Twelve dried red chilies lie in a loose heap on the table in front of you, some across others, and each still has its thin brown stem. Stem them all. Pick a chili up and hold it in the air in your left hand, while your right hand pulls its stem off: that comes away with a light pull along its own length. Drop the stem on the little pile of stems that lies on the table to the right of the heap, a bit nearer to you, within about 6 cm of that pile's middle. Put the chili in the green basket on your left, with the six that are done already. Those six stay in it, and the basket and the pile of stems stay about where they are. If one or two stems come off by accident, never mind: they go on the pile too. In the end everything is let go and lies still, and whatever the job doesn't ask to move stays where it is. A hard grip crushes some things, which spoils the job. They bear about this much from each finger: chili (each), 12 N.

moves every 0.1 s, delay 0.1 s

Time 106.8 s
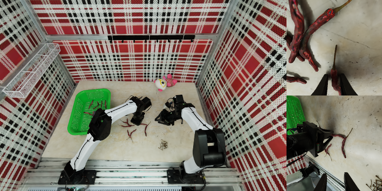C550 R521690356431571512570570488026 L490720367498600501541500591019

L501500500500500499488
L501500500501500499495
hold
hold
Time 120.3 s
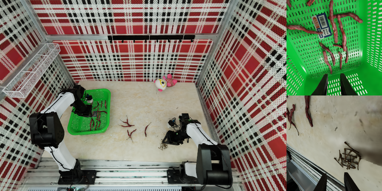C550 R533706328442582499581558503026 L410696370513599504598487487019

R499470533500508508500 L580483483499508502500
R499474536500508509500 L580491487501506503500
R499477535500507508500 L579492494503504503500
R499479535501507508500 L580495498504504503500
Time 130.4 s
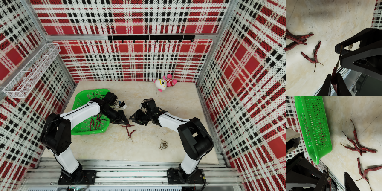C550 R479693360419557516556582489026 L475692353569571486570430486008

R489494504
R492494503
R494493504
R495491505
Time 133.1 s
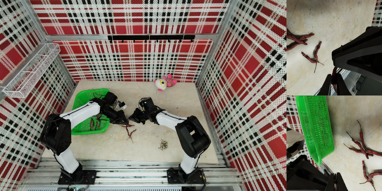C550 R476692361418556514555583491002 L475692353569571486570430486008

R505497511
R514493508
R523488504
R539487495502500497500 L490498502499499503500
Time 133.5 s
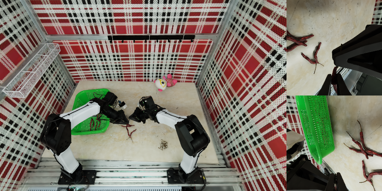C550 R476691363418555512555583491002 L475692353569571487569429486008

R553487485501499494500 L479497508500497507500
R562497466501494490500 L463494517502496512500
R567511451499491487500 L453491523504496516500
R571527441496488484500 L438493527504496521500
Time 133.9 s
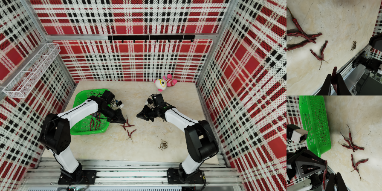C550 R492687361420559515558581494002 L468691356565575489575434490008

R572533437495487482500 L428497527503496525500
R570534436496486482500 L420502527502496528500
R568533435496485483500 L417504526502496530500
R560536440497486484500 L421516524501497530500
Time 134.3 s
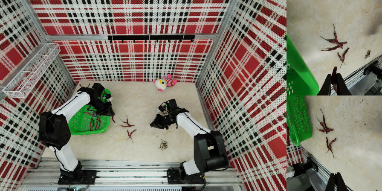C550 R514694348429570507570571497002 L447689368547588498588453494008

R553539445497486484500 L424526522501497530500
R539540453497487486500 L442541516501498524500
R530538461498489488500 L457549513501499519500
R521532471499492492500 L474549509502501512500
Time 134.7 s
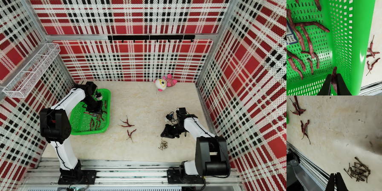C550 R530706334439579499579561505002 L424699375522598500598478500008

R515528478499495494500 L485546509503502507500
R510518486499497496500 L491535510504502504500
R506512489498498497500 L494526511505501503500
R505508490498499498500 L496515510505501502500
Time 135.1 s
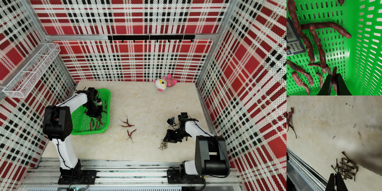C550 R533711331442581498581558509002 L421711375517599498599483500008

R504507489497500498500 L497508507504501501500
R504507489496500498500 L497504505
R503507488496501498500 L497503503
R503506489496501498500 L497503501
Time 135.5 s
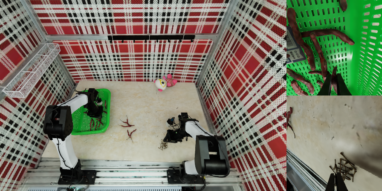C550 R533711331442582498581558510002 L421713376516599501599484499008

R502503492497501499500 L497503501
R501500497 L498502500
R500499498 L498501501
R500499498
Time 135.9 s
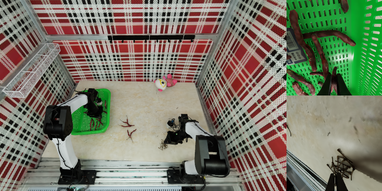C550 R534713329443582496582557508002 L421714377516599502599484498008

hold
hold
hold
hold
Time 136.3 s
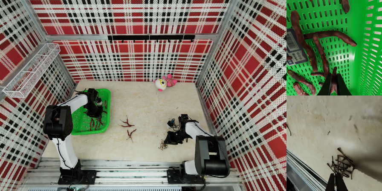C550 R534713329443582496582557508002 L420714377516599502599484498008

hold
hold
R499500501500500500525 L500500499500500500512
R499500501500500500525 L501500499500500500512
R500500501500500500515 L500500500500500500507
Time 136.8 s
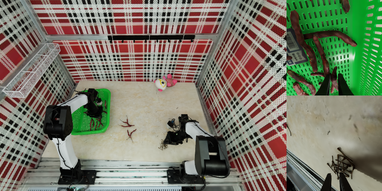C550 R534713328443582496582557507019 L420714377516599502599485498016

R500500501
R499499501
R499499501
R499492502500501501500 L501489500500503501500
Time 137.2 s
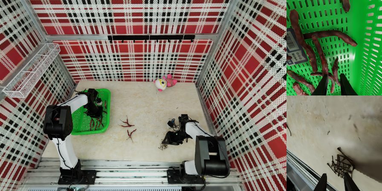C550 R534713328443582496582557507026 L420714376515599502599485498019

R499484503500502502500 L502477499501505501500
R494472508501504503500 L505457499503510502500
R489462515502506505500 L508440499504514502500
R479459527501509507500 L525428491506519503500
R470460533500510509500 L542424481507523503500
